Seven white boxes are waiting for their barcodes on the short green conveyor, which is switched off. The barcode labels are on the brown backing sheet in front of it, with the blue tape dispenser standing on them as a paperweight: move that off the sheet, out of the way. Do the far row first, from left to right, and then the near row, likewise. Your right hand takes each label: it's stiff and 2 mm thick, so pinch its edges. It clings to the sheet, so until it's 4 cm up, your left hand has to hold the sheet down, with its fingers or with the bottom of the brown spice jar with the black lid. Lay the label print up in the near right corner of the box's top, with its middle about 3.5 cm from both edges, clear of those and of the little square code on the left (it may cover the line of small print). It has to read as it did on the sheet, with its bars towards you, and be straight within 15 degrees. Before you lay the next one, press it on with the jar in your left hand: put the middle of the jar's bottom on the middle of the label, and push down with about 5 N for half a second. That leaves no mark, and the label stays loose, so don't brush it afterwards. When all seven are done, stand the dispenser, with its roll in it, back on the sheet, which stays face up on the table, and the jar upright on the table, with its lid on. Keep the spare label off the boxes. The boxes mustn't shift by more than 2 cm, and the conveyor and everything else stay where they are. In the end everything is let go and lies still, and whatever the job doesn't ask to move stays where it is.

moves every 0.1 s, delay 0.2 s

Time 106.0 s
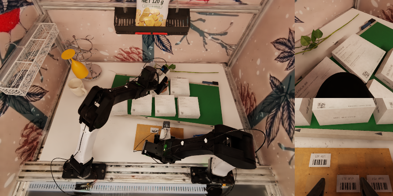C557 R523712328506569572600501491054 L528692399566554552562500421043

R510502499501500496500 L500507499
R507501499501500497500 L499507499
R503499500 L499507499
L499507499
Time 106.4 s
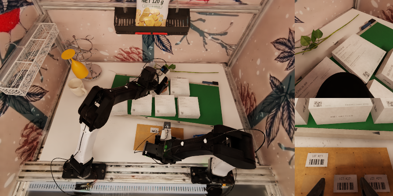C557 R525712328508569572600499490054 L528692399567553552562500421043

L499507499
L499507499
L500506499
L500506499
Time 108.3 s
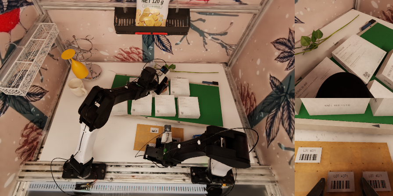C557 R526717326509568572599498490054 L528692399567552553562501421043

R501506499 L507448508511501492490
R501506499 L507443508512501491490
R501507499 L507440508512501490490
R501506499 L507437508513501490490
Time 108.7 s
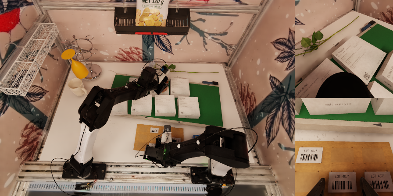C557 R526718326508568572599498490054 L528692400567551554562501421043

R501505499 L507436508513501490490
R500503500 L507434507513501490490
R501503500 L507433507513501490490
R501503500 L507431507513501490490
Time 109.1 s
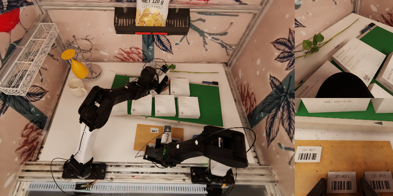C557 R526719326508568572599498490054 L529690400568549554562501421043

R501503500 L506430507513501490490
L506432506513501490490
L505435505512501491490
L504437505512501491490
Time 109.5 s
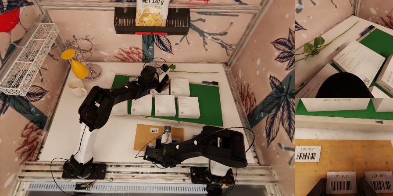C557 R526719326509568573599498490054 L529688401569547555562502421043

L504437505512501491490
L504437505512501491490
L504437505512501491490
L504440504511501492490
L502449502509501493490
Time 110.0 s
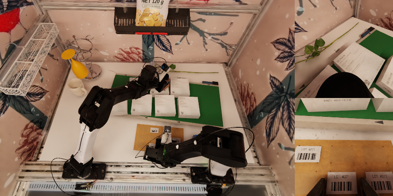C557 R526719326508568573599498490054 L530685402569545556562503421043

L501465500506501495490
L500486499502501498490
L500506499
L499516499497500503490
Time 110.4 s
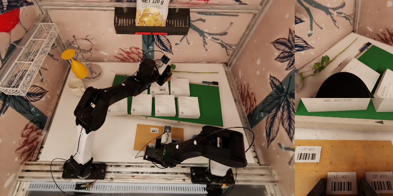C557 R526719326508568573599498490054 L531668403573533560562506422043

L499516499497500503490
L499516500497500503490
L499515500497500503490
L499515500497500502490
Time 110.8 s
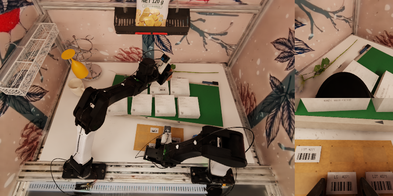C557 R526719326508568573599498490054 L531669403573533560562506421043

L499513500
L500512500
L500511500
L500511500
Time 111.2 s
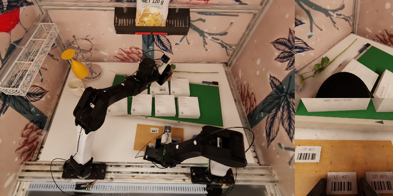C557 R526719326508568573599498490054 L531669402573534559561505421043

L500509500
L500506499
L500502499
hold
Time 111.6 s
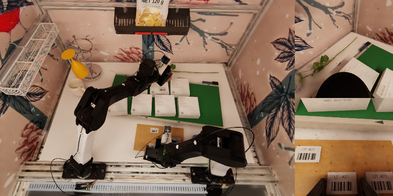C557 R526720326508568573599498490054 L531672403573536559561505421043

hold
hold
L494500487500502501490
L487502474499505502490
L482499462499507503490
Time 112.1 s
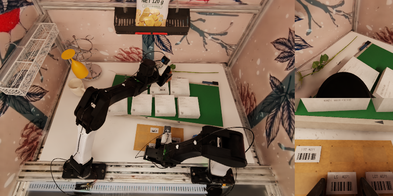C557 R526720326508568573599498490054 L531673402573537558561505421043

L481479458502509500490
L483461458505510498490
L489458469507508496490
L489466468505508497490
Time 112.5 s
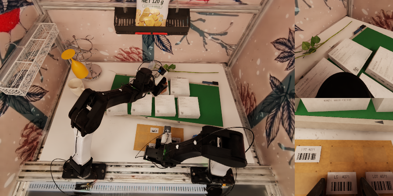C557 R526720326508568573599498490054 L524683389573546550555502417043

L486479465503508499490
L482486458501509501490
L487483467502508500490
L487480466503508500490
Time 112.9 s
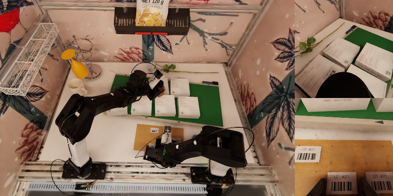C557 R526720326508568573599498490054 L519680378577547544549502413043

L486481464503509500490
L482487456501510501490
L486487465501508500490
L486487465501508500490
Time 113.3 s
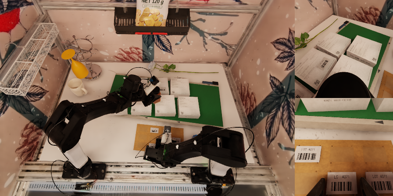C557 R526720326508568573599498490054 L514679368579548539543502410043

L485490463501509501490
L482493455500510502490
L486491463500509501490
L487492463500509501490
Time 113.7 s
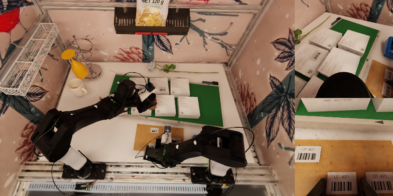C557 R526720326508568573599498490054 L509679357580550533537501407043

L486495460499510502490
L482499453498511503490
L486497460499509502490
L489507465499508501490
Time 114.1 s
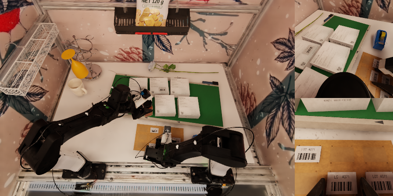C557 R526720326508568573599498490054 L504678347581552526530501405043

L490520468499508502490
L488530467498508502490
L493532477500506500490
L499528488503505497490
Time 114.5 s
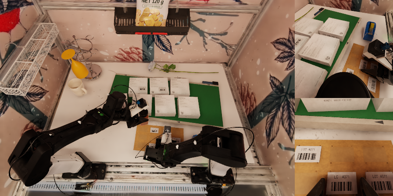C557 R526720326508568573599498490054 L499686337580557519525498403043

L505525497505504496490
L507514501505503495490
L507511502505503495490
L507506502506503495490
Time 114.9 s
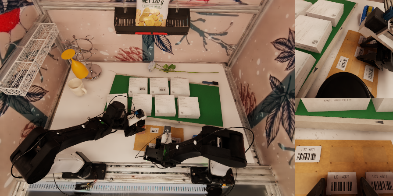C557 R526720326508568573599498490054 L497699333579559516523496403043

L507507502505502495490
L505509500503502497490
L505506500503502497490
L505504501503502497490
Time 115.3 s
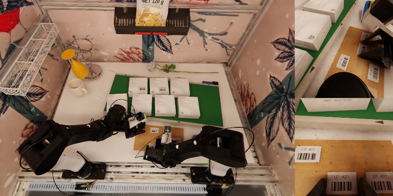C557 R526720326508568573599498490054 L497704333580557517523498403043

L504500500503502497490
L504499499502502497490
L503499499502502497490
L503500498502502498490
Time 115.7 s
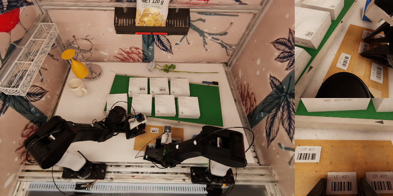C557 R526720326508568573599498490054 L498706334581556518522499403043

L502502497
L502502497
L503502498
L502503498
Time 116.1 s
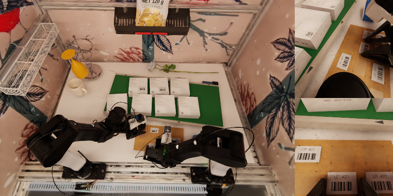C557 R526720326508568573599498490054 L498707334581555518522499403043

L502504497
L501504497
L500504496
L500504496
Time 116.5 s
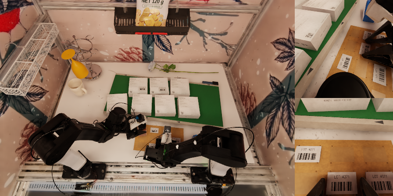C557 R526720326508568573599498490054 L498707335582554519522500402043

L500504496
L500503496
L499503496
L499503496
L499503496
L499503496
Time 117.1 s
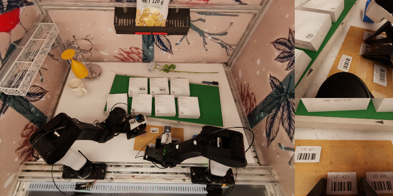C557 R526720326508568573599498490054 L499707335583553519522501402043

L499503496
L499503496
L499503496
L499503497
L499503497
L499503497
L499503497
L499503497
L499503497
L499503497
L499503497
L499503497
L499503497
L499503497
L499503497
L499503497
R500500500500500500482 L499503497
R500500500500500500482 L499503497
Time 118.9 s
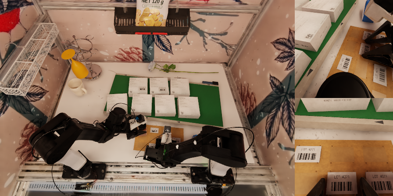C557 R526720326508568573599498490054 L499707334583553519521502402042

R502500499500500499490 L499503498
R502500499500500499493 L499502498
R502500499500500499493 L499503498
R502500499500500499493 L499502498
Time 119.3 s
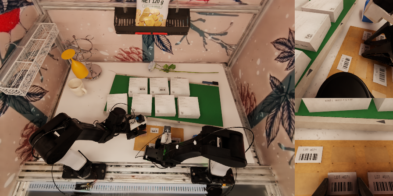C557 R525720326508568573599500490044 L499707334583553519521501402042

R502492503 L500502499
R502484508 L500501500
R503470507 L500501501
R502455506 L499501503
R500456507 L499502504
R498451508504500502490 L499501505
R501450508504500500490 L499501506
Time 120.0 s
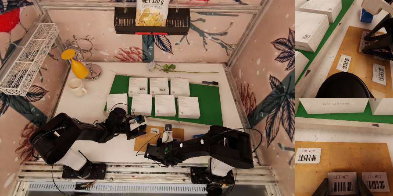C557 R526713326508571570600498491044 L499707333583553517519501402042

R502449508504501500490 L499501506
R502447510505501502490 L499501506
R505451511505501501490 L499501506
R506463510505501501490 L504488511503499497490
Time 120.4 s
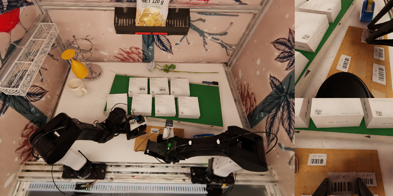C557 R526703326508571570600498492044 L499707333583553517519501402042

R502472508505501501490 L508477516506499494490
R499479507505500502490 L511470519509499493490
R497480507505501503490 L510463518509499493490
R495480508506501504490 L509457519509498493490
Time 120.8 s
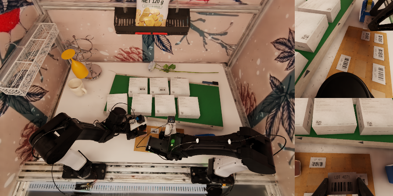C557 R529698327510571569599494491044 L499707333583553515518500402042

R494480508506501505490 L509453519510498492490
R495482508506501505490 L510450522512498491490
R498486507505501503490 L512448525514497490490
R499491506504501501490 L513448527515497490490
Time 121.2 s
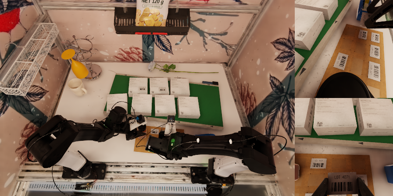C557 R528696327508571570600497492044 L498706331582556511517495402042

R500496504 L513448527515497490490
R500499502 L513448527516497489490
L513447527516497489490
L513448527516497489490
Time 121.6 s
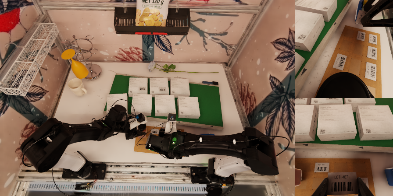C557 R528693329508568572600498491044 L498703331582557511517494402042

L513450528516497489490
L513453528517497489490
L513455527517497489490
L513454527517497488490
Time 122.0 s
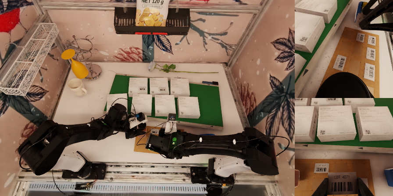C557 R528693329508568573600498491044 L498702331581557510517493402042

L513454528517497488490
L512457526516497489490
L510467521514497491490
L505480515510497494490
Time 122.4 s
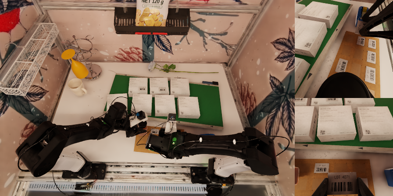C557 R528693329508568573600498491044 L500696334584553514517499401042

L502490510506497497490
L501495507504498498490
L500497505502499499490
L500498503
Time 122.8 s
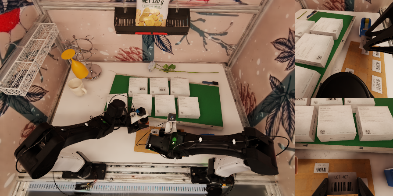C557 R528693329508568573600498491044 L502691337586548519518505402042

hold
hold
hold
R505500511 L499492501500498500490
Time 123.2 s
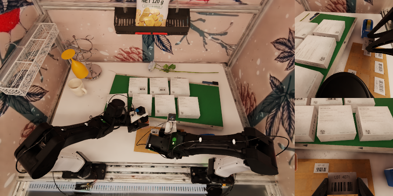C557 R528693329508568573600498491044 L502690338586547520519506402042

R510500522 L497483502499497500490
R514500534 L496473506499495500490
R513500537500497502490 L496468509498493501490
R508499537500494503490 L494472510496492502490
R505498537500493504490 L498485516494491504490
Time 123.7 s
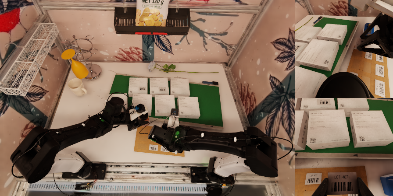C557 R535694339514568572599495485044 L502682340587544524523509403042

R503497539501492504490 L502496522492490504490
R502497539501492504490 L506502528492490504490
R502496540502492504490 L509509531492490504490
R501497541502492504490 L511511533493491504490
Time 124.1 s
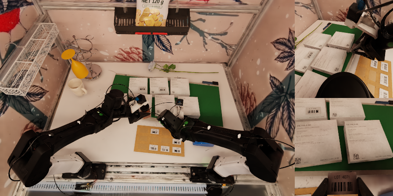C557 R541694351514569571599495485044 L504674347584544531530508405042

R501499541501492504490 L512510533494491503490
R500497543502492504490 L513508534495491503490
R498492547503492505490 L513507535495491502490
R496488549505492506490 L513506535496491502490
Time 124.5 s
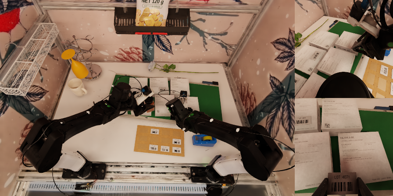C557 R547697362515571569599493486044 L508675357581548535538505408042

R497487550505492506490 L513508534496491502490
R498488549505492506490 L513509534496491502490
R499489548505493505490 L513509534496491502490
R500489549505493505490 L513509535495491502490
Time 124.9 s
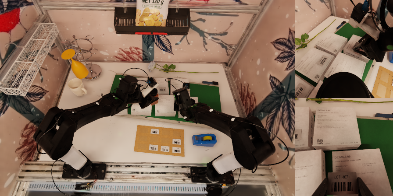C557 R552697376513572569599494487044 L514675368578548541545504411042

R501489549506493505490 L513510534495491503490
R501489548506493505490 L512511533495492503490
R498494540506493505490 L511513531495492503490
R494497531506494504490 L510514527494492503490
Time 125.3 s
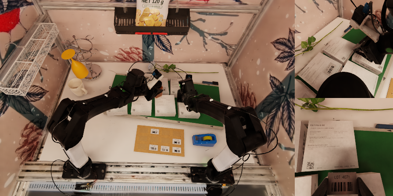C557 R557697389512572569599495488044 L519673380574548546551503414042

R491499524506494504490 L508515524494493503490
R491498521506495504490 L506515520495494503490
R492494520506496505490 L504515514495495503490
R492494518507496505490 L502515511495496503490
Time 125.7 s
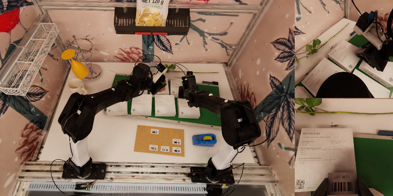C557 R558701394510572568599495491044 L523674388571549550556502417042

R491494515507496505490 L502514510496496503490
R490497513506497504490 L502513509496496503490
R491500511505497504490 L502514509496496503490
R491502510505497504490 L503514509496497503490
